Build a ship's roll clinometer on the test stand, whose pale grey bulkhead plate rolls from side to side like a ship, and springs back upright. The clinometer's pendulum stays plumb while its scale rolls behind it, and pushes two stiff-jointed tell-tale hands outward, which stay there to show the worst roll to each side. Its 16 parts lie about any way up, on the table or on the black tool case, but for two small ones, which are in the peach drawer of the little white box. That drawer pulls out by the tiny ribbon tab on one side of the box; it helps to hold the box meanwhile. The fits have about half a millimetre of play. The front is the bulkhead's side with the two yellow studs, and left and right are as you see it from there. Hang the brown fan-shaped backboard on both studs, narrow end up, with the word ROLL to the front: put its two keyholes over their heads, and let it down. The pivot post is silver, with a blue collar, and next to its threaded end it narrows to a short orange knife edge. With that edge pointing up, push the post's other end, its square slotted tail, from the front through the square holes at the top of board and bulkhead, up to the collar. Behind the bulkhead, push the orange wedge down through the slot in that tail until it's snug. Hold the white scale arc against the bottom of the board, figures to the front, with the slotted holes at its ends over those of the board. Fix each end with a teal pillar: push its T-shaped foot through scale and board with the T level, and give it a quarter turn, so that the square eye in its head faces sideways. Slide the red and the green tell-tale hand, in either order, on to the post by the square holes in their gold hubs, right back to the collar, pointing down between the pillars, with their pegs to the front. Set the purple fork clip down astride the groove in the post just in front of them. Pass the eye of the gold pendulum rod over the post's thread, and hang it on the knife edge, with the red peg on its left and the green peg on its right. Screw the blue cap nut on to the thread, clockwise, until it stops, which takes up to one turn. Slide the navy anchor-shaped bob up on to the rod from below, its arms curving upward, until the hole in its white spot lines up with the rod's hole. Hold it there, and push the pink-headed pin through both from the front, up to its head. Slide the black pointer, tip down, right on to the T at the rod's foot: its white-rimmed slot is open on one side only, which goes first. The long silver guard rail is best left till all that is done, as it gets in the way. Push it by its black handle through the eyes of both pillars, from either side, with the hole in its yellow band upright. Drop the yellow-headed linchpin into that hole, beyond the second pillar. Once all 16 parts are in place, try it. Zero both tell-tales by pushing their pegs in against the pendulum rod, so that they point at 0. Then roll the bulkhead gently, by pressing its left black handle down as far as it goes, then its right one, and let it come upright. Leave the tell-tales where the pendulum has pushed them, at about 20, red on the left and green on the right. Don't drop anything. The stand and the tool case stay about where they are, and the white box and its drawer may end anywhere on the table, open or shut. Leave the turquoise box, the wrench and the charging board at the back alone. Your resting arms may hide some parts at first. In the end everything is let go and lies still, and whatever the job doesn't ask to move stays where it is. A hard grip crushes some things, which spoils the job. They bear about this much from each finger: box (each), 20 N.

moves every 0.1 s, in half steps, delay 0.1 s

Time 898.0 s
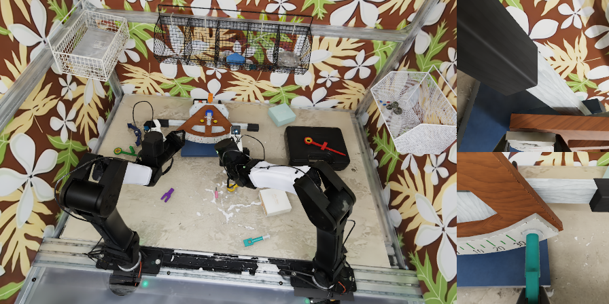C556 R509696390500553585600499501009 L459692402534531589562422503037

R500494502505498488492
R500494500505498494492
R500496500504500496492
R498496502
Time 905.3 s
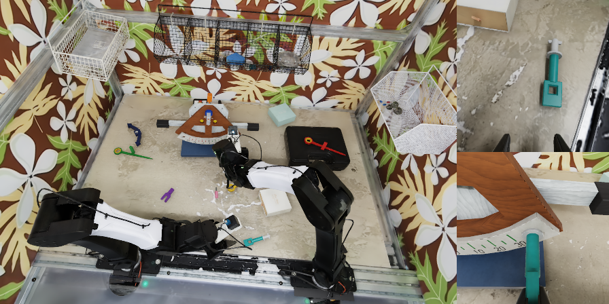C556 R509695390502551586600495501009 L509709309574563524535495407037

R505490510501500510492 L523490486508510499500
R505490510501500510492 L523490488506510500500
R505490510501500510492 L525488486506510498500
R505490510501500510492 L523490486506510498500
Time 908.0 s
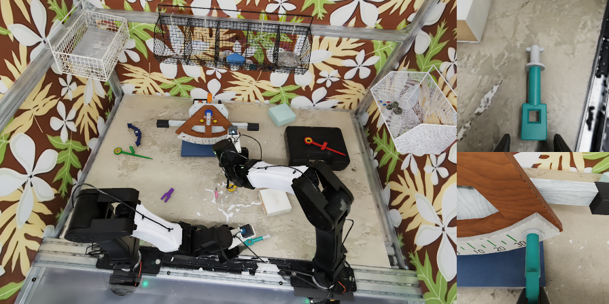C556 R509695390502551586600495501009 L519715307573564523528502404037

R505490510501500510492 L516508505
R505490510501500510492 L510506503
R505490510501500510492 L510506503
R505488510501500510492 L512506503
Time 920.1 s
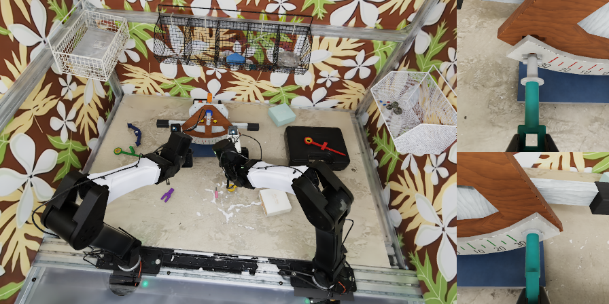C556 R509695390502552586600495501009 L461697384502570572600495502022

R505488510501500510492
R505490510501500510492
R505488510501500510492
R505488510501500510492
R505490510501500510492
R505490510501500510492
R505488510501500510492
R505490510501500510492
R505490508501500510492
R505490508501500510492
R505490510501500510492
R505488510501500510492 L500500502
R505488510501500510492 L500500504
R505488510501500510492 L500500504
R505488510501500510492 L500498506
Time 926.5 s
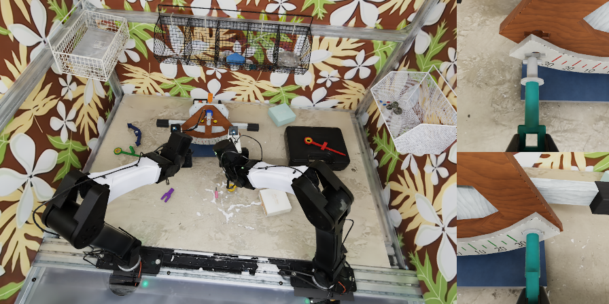C556 R509696390501551586600497501009 L460697383500571571600498502022

R504488502501500508492 L507474509
R504488502502500506492 L507476509500502504490
R504488502502500506492 L507476511
R504488502502500506492 L509478511
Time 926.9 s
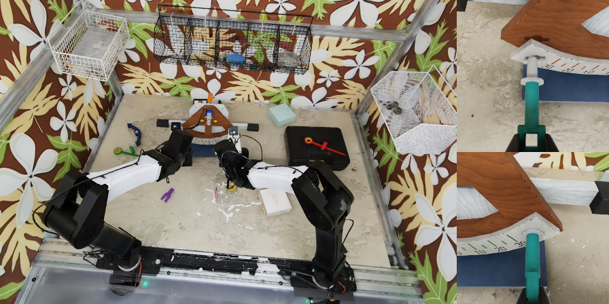C556 R509696390500551586600497501009 L460695384499572570600500502022

R504488502500500506492 L509482509
R506488502500500506492 L509486509
R504488502 L507486509
R504486502500500506492 L507484511
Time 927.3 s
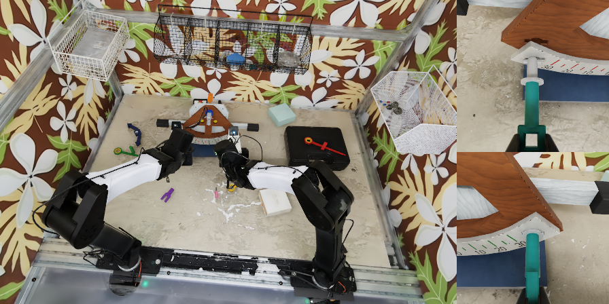C556 R509696390500551586600497501009 L460695383498572569600500502022

R506486502 L509484511
R504486502 L507486511
R504488502 L505494508
R506486502 L505496508
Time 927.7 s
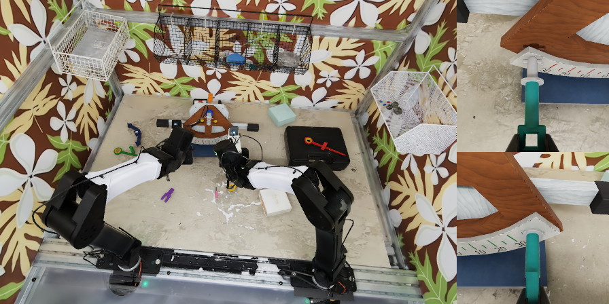C556 R509696390500551586600498501009 L461693384498572570600500502022

R506486502 L505496508
R504486502 L504496506
R504486502 L504496506
R506486502 L504496506
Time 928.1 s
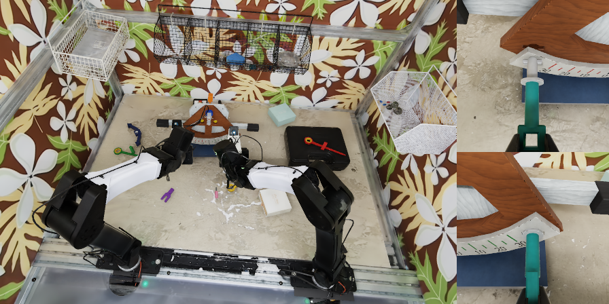C556 R509696390500551586600498501009 L461693384498572570600501502022

R506486502 L504496506
R506488502 L504496506
R504488502 L504496506
R504488502 L504496506
R504488502 L504496506
R508488503 L504496506
R511488507500502506492 L504496506
R509488509 L504496506
R509488509 L502496506
R509488511 L502496504
R509488511 L502496504
R509488511 L502496500
R509488511 L502498496
R509488511 L501500490500500498490
R509488511 L501502484
R509488511 L497506482
R509488511 L492514481500498494490
R509488511 L488520481497498492490
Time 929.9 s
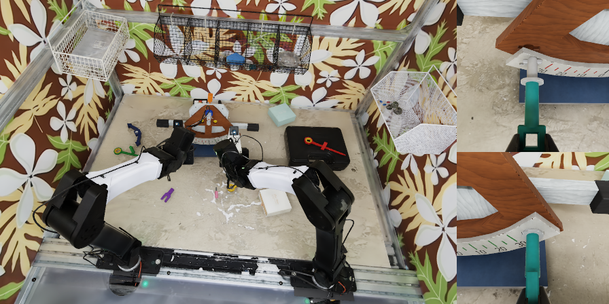C556 R509696390500552586600498501009 L462693384499571570600500501022

R509488511 L488526481497498488490
R509488511 L490526481495500488490
R509488511 L491524483493500491490
R509486511 L489524485493500493490
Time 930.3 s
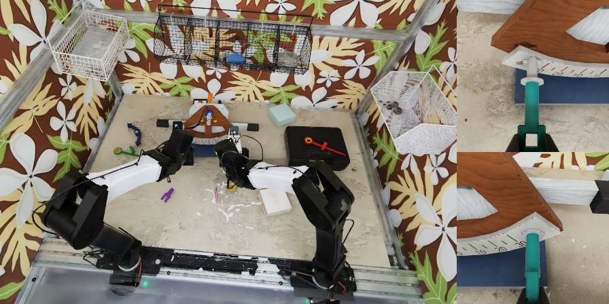C556 R509696390500552586600498501009 L462694384503570571600496500022

R509486511 L487522487494498495490
R509488511 L487522489494498496490
R509488511 L487520491494498496490
R509488511 L487520491494498496490
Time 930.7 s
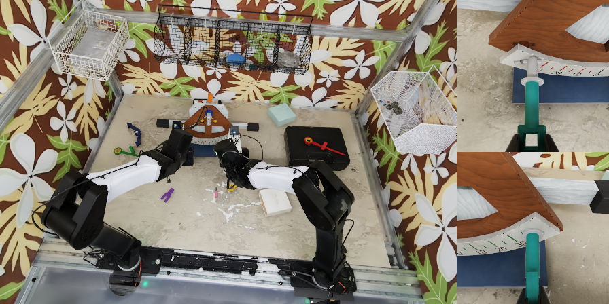C556 R509696390500552586600498501009 L463695384504570571600495499022

R509488511 L487520491494496496490
R509488511 L487518491496496498490
R509488511 L485518491496496498490
R509488511 L487518491
R509488511 L487518491
R509488511 L485518491496496498490
R509488511 L487518491
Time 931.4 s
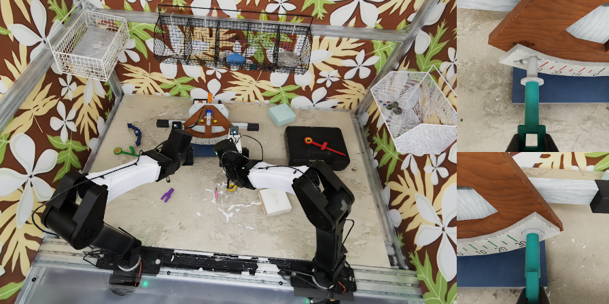C556 R509696390500551586600498501009 L463695384505571571600494499022

R509488511 L487518491
R509488511 L485518491
R509488511 L487518491
R509488511 L487518491
R509488511 L485516491
R509488511 L485516491
R509488511 L485516491
R509488511 L485514491496496500490
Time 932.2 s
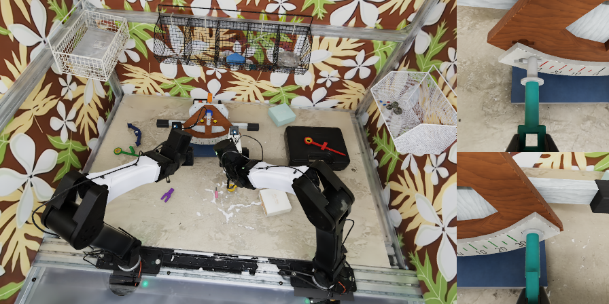C556 R509696390500551586600498501009 L463695384506571571600493499022

R509488511 L485514491496496500490
R509488511 L485512491494496502490
R509488511 L485512491494496502490
R509488511 L485512491494496502490
R509488511 L485512491496496502490
R509488511 L487512491496496502490
R509488511 L485512491496496502490
R509488511 L485512491496496502490
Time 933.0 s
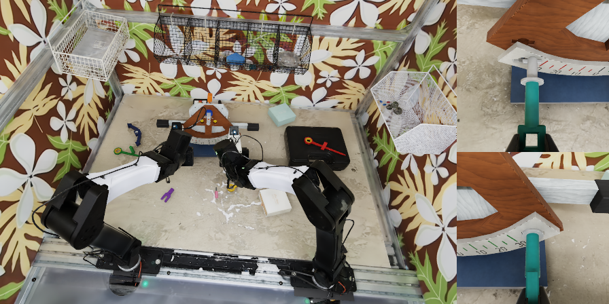C556 R509696390500551586600498501009 L463696384506571571600493499022

R509488511 L487510491496496502490
R509488511 L489508491496496502490
R509488511 L493506493
R509488511 L493506493
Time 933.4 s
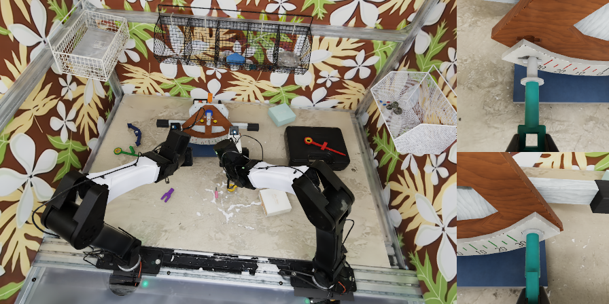C556 R509696390500552586600498501009 L462696384506571570600492500022

R509488511 L495504492
R509488511 L495504492
R509488511 L499504492
R509488511 L501504492
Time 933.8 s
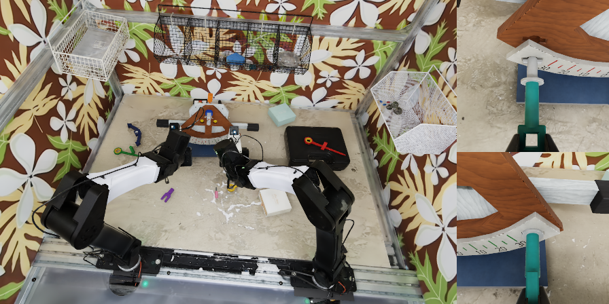C556 R509696390500552586600498501009 L461697384504571571600493502022

R509488511 L501504492
R509488511 L504502494
R509488511 L504502494
R509486511 L504502496
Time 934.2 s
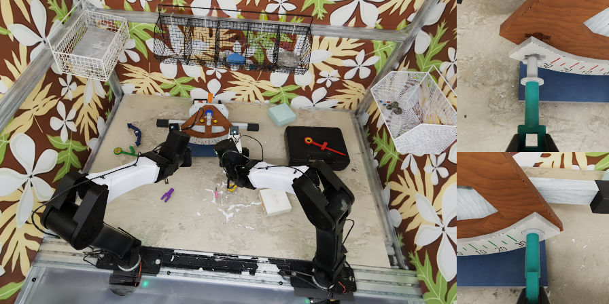C556 R509696390500552586600498501009 L460697383503571570600494502022

R509488511
R509488511
R509488511
R509486511 L502500502
R509486511 L504500502
R509488511 L504500504
R509488511 L506500504
R509488511 L504500506
R509488511 L504498506
R509488511 L504498506
R509486511 L504498506
R509488511 L504498506
R509486511 L504498506
R509486511 L504498506
R509486511 L504498506
R509486511 L502498506
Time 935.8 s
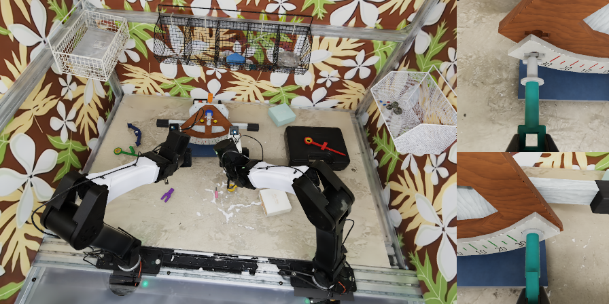C556 R509696390500552586600498501009 L461697383504572570600493502022

R509488511 L502498504
R509486511
R509486511
R509486511
